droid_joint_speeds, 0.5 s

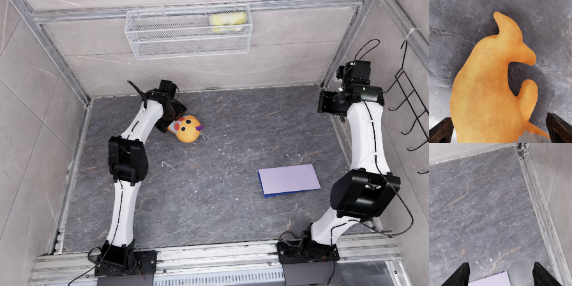R joints -14 98 101 -59 0 -2, 418 -413 263, 54 -13 -83, -24 -97 0, 62. L joints -16 144 131 -58 -2 -60, 548 155 56, 32 -5 -94, 66 -70 27, 89. Camera -116 1 958, 51 -2 -86, -6 -100 -2

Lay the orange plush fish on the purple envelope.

[0.00, 0.00, 0.00, 0.00, 0.00, 0.00, 0.31, 0.00, 0.00, 0.00, 0.00, 0.00, 0.00, 0.00]
